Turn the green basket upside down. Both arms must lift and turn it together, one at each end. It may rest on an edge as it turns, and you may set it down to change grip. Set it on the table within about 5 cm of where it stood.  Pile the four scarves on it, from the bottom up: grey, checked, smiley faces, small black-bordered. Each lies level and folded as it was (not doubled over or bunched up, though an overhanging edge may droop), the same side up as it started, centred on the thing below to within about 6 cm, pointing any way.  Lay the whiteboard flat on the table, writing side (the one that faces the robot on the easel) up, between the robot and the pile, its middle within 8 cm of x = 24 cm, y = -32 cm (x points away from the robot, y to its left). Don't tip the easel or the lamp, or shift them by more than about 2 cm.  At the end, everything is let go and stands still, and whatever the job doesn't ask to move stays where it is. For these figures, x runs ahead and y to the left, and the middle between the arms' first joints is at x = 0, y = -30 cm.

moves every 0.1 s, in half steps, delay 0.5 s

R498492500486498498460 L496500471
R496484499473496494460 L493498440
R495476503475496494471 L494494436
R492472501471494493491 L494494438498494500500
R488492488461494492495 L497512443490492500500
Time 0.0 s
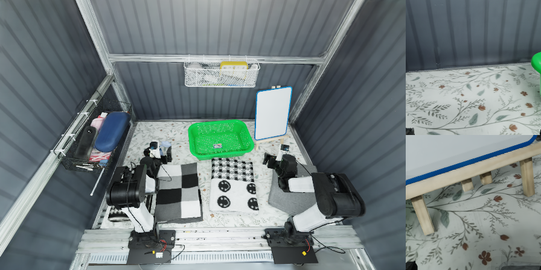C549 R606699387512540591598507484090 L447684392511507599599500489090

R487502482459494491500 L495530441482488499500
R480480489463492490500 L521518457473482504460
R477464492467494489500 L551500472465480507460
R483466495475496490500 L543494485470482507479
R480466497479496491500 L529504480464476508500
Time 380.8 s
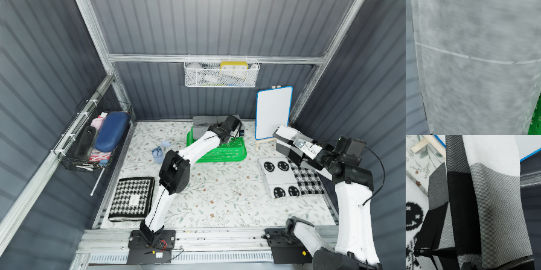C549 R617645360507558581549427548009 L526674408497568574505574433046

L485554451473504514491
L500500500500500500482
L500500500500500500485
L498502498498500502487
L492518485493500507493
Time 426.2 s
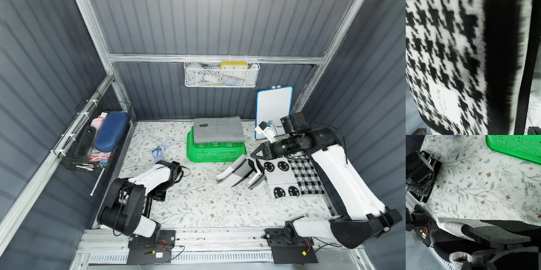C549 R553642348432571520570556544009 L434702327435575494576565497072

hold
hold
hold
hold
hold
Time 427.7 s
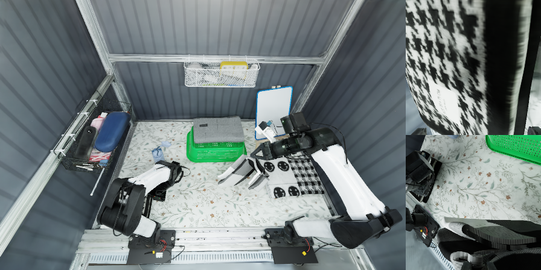C549 R553642348432571520570556544009 L434702327435575494576565497072

hold
hold
hold
hold
hold
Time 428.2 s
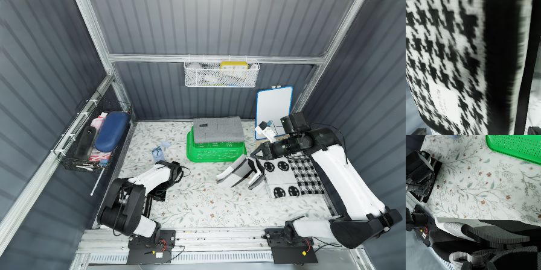C549 R553642348432571520570556544009 L434702327435575494576565497072

hold
hold
hold
hold
hold
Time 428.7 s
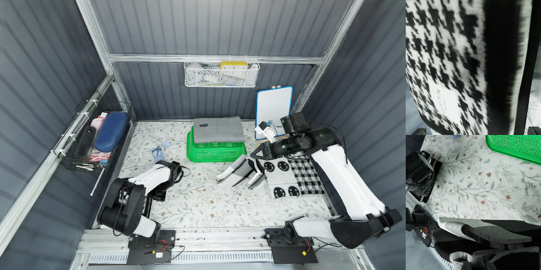C549 R553642348432571520570556544009 L434702327435575494576565497072

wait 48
L518478499
R502500500 L537454498498500498500
L551436496
R502500500 L553442500508506487508
R504498501 L547456495513514482508
R506498503 L545466495521520473505
R507496505 L552468502525526468500
R509494507 L556472505524530465500
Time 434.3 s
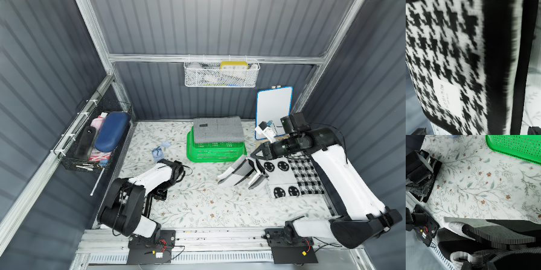C549 R553642348432571519570556544009 L439697329435576497576565497072

R509492509502496502493 L562478508522532465500
R508488511 L565482510522534463500
R506486511502494502493 L567484511524536463500
R504486511502494502493 L569484511524538461500
R505486509502494502493 L571484511524538461500
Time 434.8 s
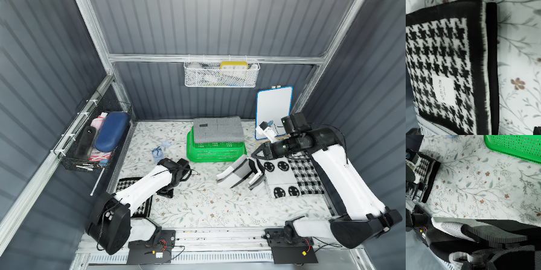C549 R554643348432571520571556543009 L447690330446583514583555495080

R505486509501494504493 L575482512526538462500
R505486509501494504493 L577480512526538462500
R504488511501494504493 L581476513529538460500
R502488511502494502493 L583472515529538458500
R502488511 L587470514531540458500
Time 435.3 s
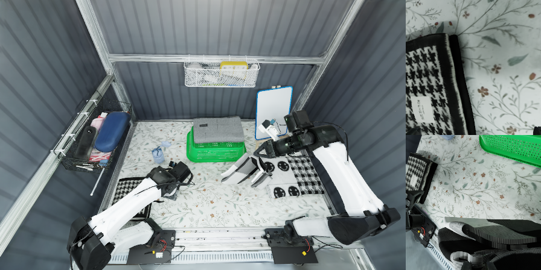C549 R557642350433572520572555543009 L457685330469588536591538484080

R503488509 L591466514531540458500
R503490507 L595462515531540456500
R501490506 L597456515534540455500
R497492504 L599450516536540453500
R495492503 L601446512536540453500
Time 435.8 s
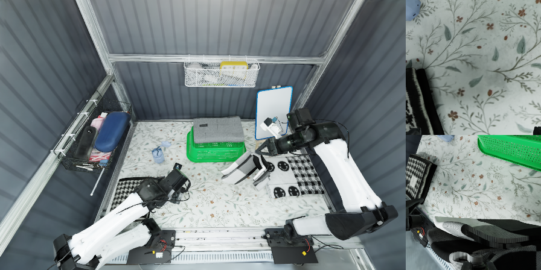C549 R559641352433571520572555543009 L468681330501583555592521467080

R494492501 L603440512538540451500
R494492501 L606432511538540451500
R493492503 L604428510540540450500
R493492503 L604422508543540448500
R496494501 L602416506543542446500
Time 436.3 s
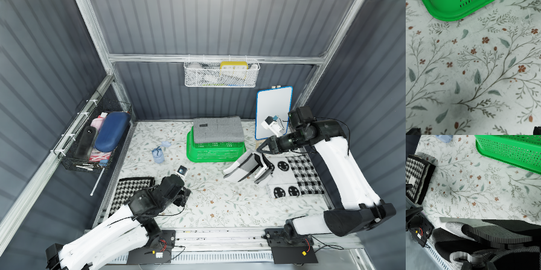C549 R560640353433572520572554544009 L481678331530571564586508450080

R498496500 L601410502545542444500
L581414501538532453500
L573416499535530457500
L567418499535528459500
L563426496533530461500
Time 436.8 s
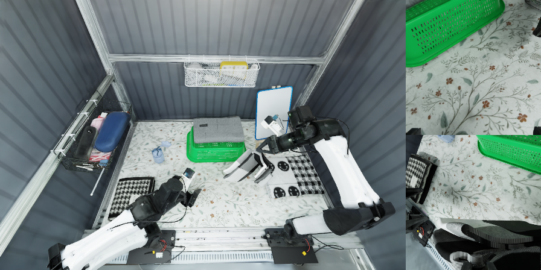C549 R560640353432571520571555544009 L494675332553553566577501437080

L550432494530524466500
L544430493527522468500
L537430494527520468500
L535436493527520472500
L532442493524520474500
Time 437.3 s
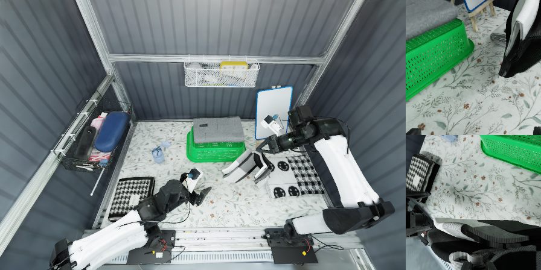C549 R559639353431570519570556545009 L506670333572532561566497425080

L529440495524518474500
L528440492525518472500
L524442492524516475500
L518446491522514479500
L511446492519510481500
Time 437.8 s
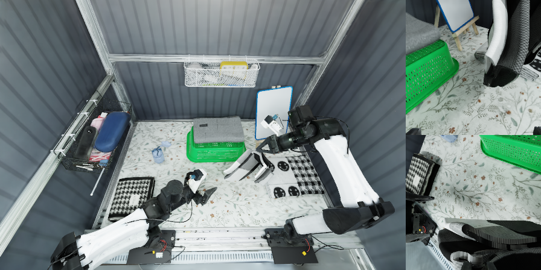C549 R559639353432570519570556545009 L512667333580521557558497419080

L507450493517508482500
L507456493517508484500
L505460493514508486500
L505466495512506488500
L503472496509504491500
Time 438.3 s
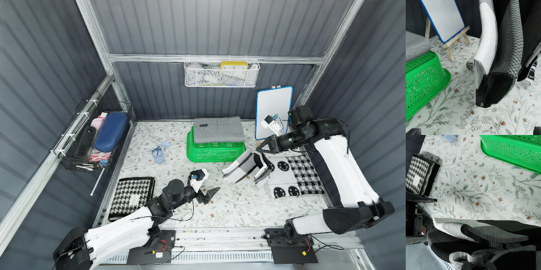C549 R559639353432570519570556545009 L515666333583515553554497416080

L502480498507502493500
L500488500
L500494500
hold
hold
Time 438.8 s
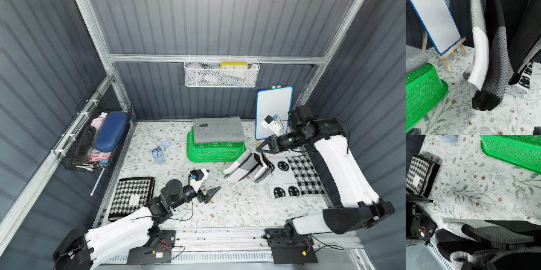C549 R559639353432570519570556545009 L516662332585509551552499414080

hold
hold
hold
hold
hold
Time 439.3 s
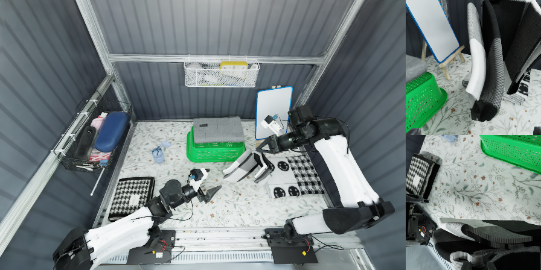C549 R559639353432570519570556545009 L516660332586505551551500414080

hold
hold
hold
hold
L500504502
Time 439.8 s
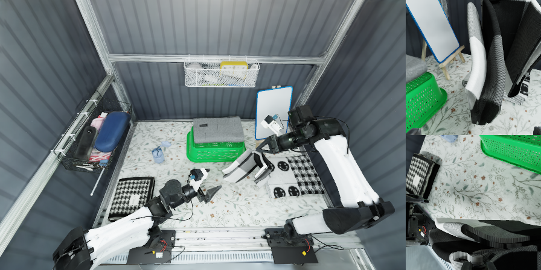C549 R559639353432570519570556545009 L516660332586505551551500414080

hold
hold
hold
hold
hold
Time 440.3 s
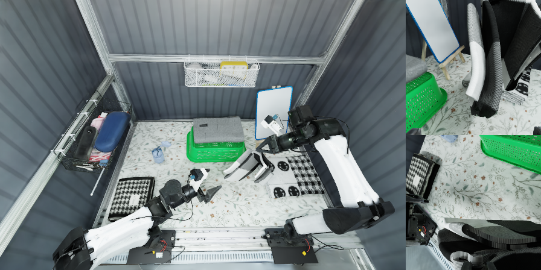C549 R559639353432570519570556545009 L516660332586505551551500414080

hold
hold
hold
hold
hold
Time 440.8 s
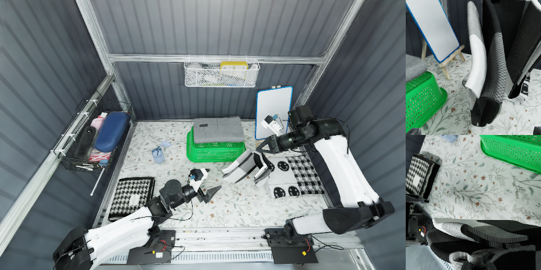C549 R559639353432570519570556545009 L516660332586505551551500414080

hold
hold
hold
hold
hold
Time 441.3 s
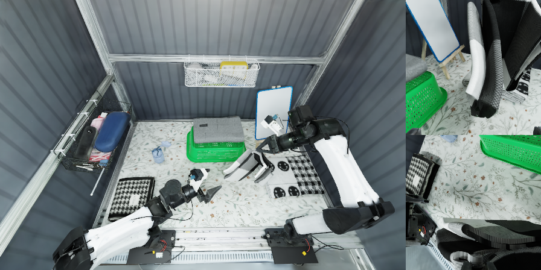C549 R560639353432570519570556545009 L516660332586505551551500414080

hold
hold
hold
hold
hold
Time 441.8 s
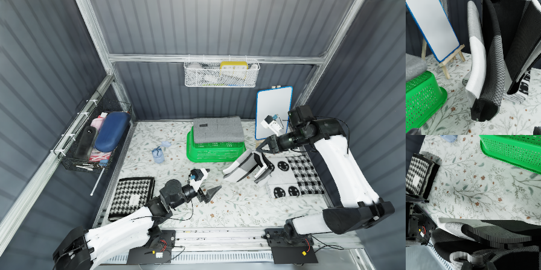C549 R560639353432570519570556545009 L516660332586505551551500414080

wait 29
L510492504503498496500
L521484509505496495500
L538482514505496493500
L552482516505498493500
L553470521507500491500
L549458524508500487500
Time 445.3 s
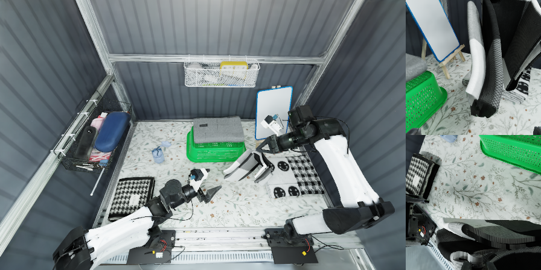C549 R560639353432570519570556545009 L516660332586505551551500414080

L545446525511498483500
L545450523508500485500
L534458517508500487500
L528460517508500489500
L526464512506500491500
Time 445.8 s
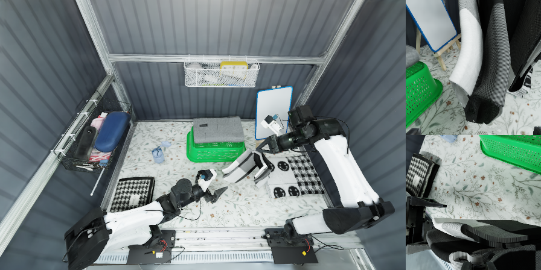C549 R560639353432570519570556545009 L524667334585511551551500414080

L526468512506500491500
L526470512505500493500
L519472509505500493500
L519472509505500493500
L519472509503502492500
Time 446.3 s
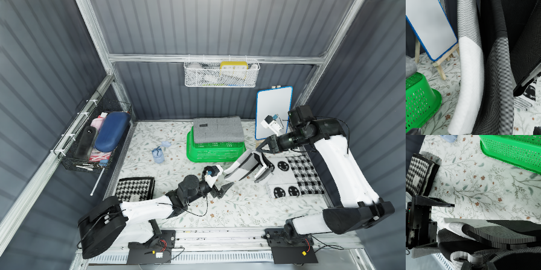C549 R560639353432570519570556545009 L531665338585509551551500414080

L523476510503502494500
L519476507503502494500
L515474504503502492500
L512474502503502492500
L510474502503502492493
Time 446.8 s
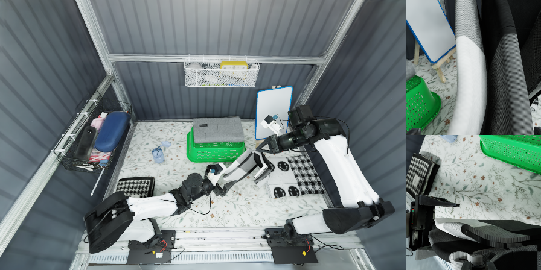C549 R560639353432570519570556545009 L533665340585509551552500414080

L510474502503500492493
L510474502503500492486
L508476501503502494486
L504486501503500496486
L502494500502500498486
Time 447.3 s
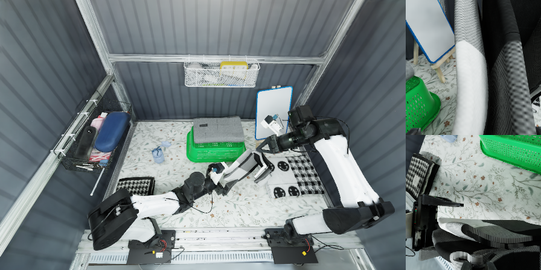C549 R560639353432570519570556545009 L535665341585509551552500414079

L500500500500500500486
L500502500500500500486
L500504500500500502486
L500504500500500502486
L500504500500500502486
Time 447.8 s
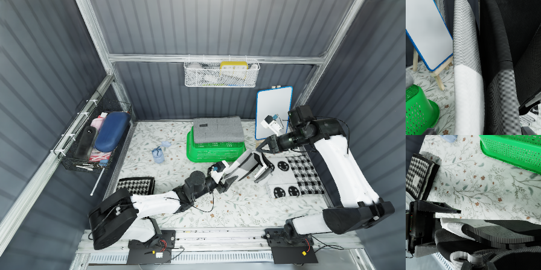C549 R560639353432570519570556545009 L536662341586505551551500414052

L500504500500500500486
L500504500500500500486
L500502500500500500488
L498502498500500500491
L498502498500500500493
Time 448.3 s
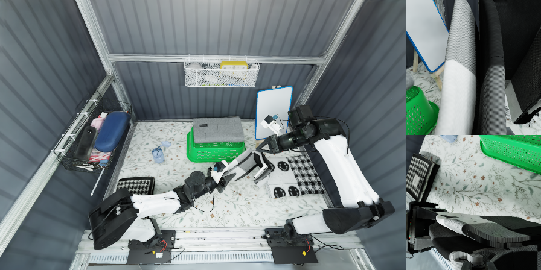C549 R560639353432570519570556545009 L536662341586505551551500414025

L498502498500500500495
L498502500500500500495
hold
hold
hold
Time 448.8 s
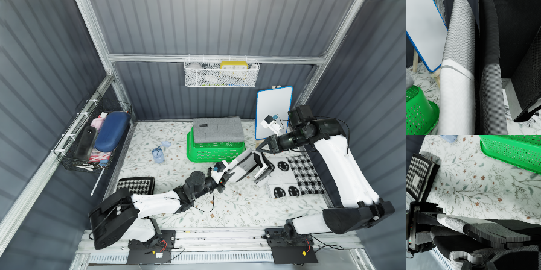C549 R560639353432570519570556545009 L536662341586505551551500414011

hold
hold
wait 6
R502504500499502496493 L500504498500500502490
R504506499495504491493 L500506498497502504490
R504508501501502484493 L498508498497502506490
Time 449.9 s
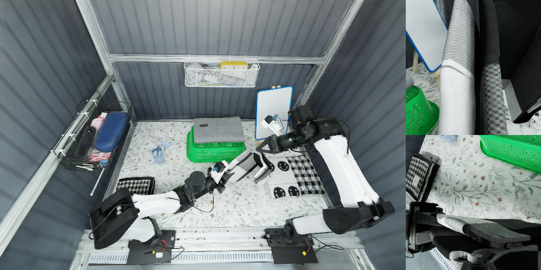C549 R560639353432570519570556545009 L536662341586505551551500414011

R506508503503500478493 L496510497495504507490
R506508503509496471493 L496510497494506511490
R506510503509494467493 L494510497492506513490
R507510505514492464493 L494512499492506515490
R507510505516490460493 L494512499491508517490
R507508507521486459493 L494512501489508517490
R505508507523484457493 L492512501489510518490
R503510505523480457493 L492512499489510520490
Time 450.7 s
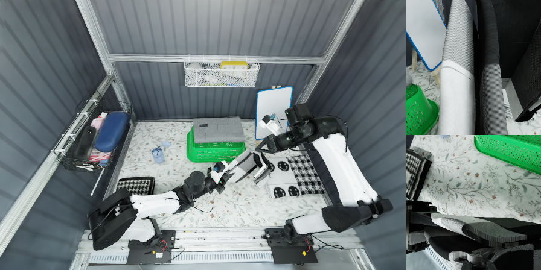C549 R559640353437576519574549546009 L536662341586507550551500414011

R502510502523478457493 L490512496488512522490
R500510502525474459493 L490510496488512522490
R498508502526472462493 L488510496488514522490
R494508501526470466493 L488508496486514524490
R489506502527468468493 L488506496486514524490
